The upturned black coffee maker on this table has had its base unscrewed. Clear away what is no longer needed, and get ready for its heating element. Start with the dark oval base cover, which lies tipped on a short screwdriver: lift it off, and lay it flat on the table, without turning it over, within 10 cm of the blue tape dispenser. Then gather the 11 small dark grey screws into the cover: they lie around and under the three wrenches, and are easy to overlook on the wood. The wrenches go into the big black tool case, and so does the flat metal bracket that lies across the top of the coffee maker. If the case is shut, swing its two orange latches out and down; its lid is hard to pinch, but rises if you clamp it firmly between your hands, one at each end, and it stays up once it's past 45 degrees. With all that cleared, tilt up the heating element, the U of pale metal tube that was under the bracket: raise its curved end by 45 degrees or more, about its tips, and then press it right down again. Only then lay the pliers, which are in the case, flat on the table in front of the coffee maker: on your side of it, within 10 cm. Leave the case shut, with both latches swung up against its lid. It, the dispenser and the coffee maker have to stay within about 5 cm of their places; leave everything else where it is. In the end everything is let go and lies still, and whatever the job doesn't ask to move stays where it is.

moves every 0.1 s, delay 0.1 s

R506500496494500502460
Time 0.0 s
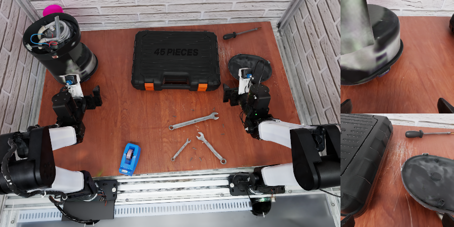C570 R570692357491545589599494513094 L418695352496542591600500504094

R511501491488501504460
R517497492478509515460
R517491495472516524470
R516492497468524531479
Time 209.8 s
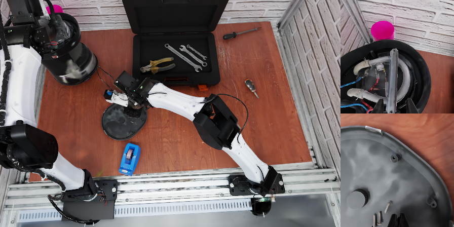C570 R460708334458590509521500598004 L408641380477564573596502528024

hold
hold
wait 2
R501499500500500500516
R501499500500500500516
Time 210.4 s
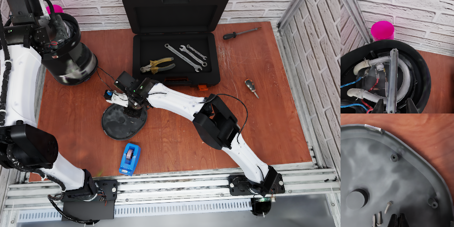C570 R460709334458590509521500598005 L408641380477564573596502528024

R501499500500500500512
hold
hold
hold
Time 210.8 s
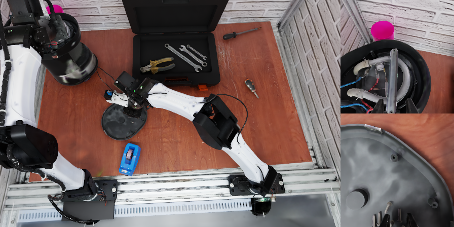C570 R460709334458590509521500598018 L408641380477564573596502528024

R503487500
R505475499499500499500
R524461501501506499500
R541446506503512501500
R564442509505519502500 L497500510502502500500
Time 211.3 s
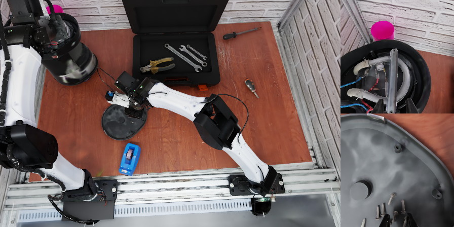C570 R464708332462592506522502598018 L408641380477564573596502528024

R576442515508525502500 L494499520503503500500
R582451518509530503500 L491503528504504500500
R582461517509533502500 L488507532505505501500
R581466513509534503500 L491514524503504501500
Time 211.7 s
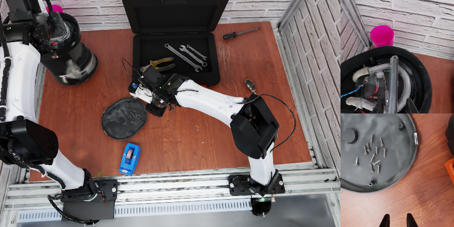C570 R489695332466593516543500590018 L406641384478563575596501527024

R581466513510535504500 L494515517503503501500
R582464513511536505500 L497515511502502501500
R582464513511536506500 L498518507
R582465512511534507500 L498517505
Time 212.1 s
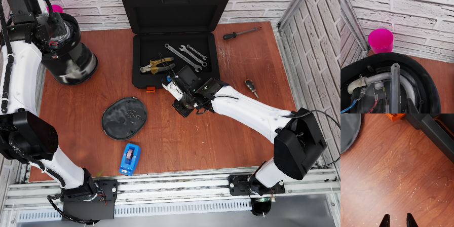C570 R515688332473592530571498571018 L404645388479561577597501525024

R582468509511532508500 L498515504
R580470508511528507500 L498511504
R577472507510524507500 L498509503
R562476507509518505500 L498506503500501501500
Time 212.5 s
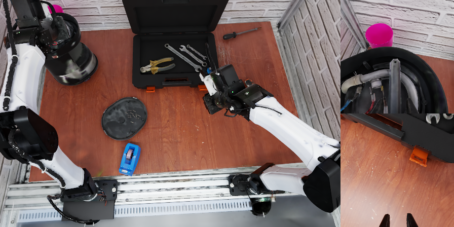C570 R541680335479587544590499544018 L404649388480562576597501525024

R549481505507512503500 L498506502
R526488502505505501500 L498504502
R511493500503500500500 L498504502
R503495499503499499500 L498504501
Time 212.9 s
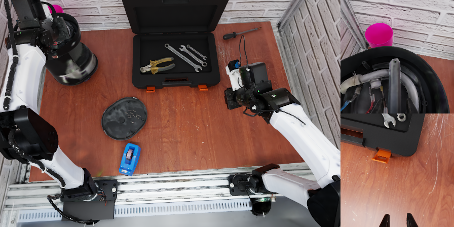C570 R556675337483584552596501529018 L404650388480562576597501525024

R503494500503499499500 L498504501
R503494500503499499500 L498504501
R504493501503500499500 L498504501
R503494501503500499500 L499503501
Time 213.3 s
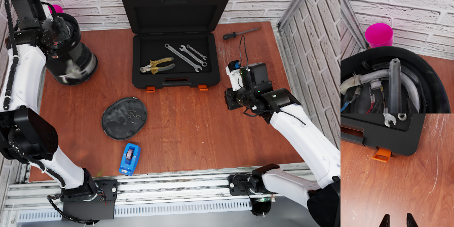C570 R556675337483584552595501530018 L404650388480561576597502525024

R502496501 L500503501
R502498501 L500502501
R502500501 L500503501
R502500501 L500503500
